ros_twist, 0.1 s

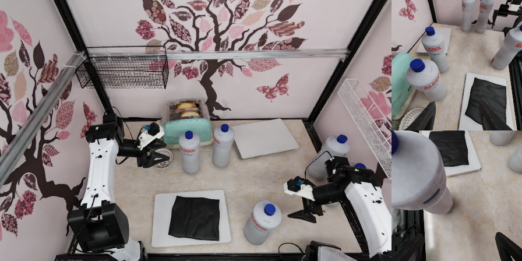R 167 -226 192, 11 65 -75, 99 -17 -1, 94. L 302 208 317, 23 -84 -49, -96 -27 1, 54. Camera -128 87 918, 66 1 -75, -1 -100 -2

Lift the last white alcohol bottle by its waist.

right_twist: {linear: {x: -0.062, y: 0.018, z: -0.009}, angular: {x: 0.02, y: 0.03, z: 0.10}}
right_gripper: {position: 0.095}
left_twist: {linear: {x: 0.000, y: 0.000, z: 0.000}, angular: {x: 0.00, y: 0.00, z: 0.00}}
left_gripper: {position: 0.054}
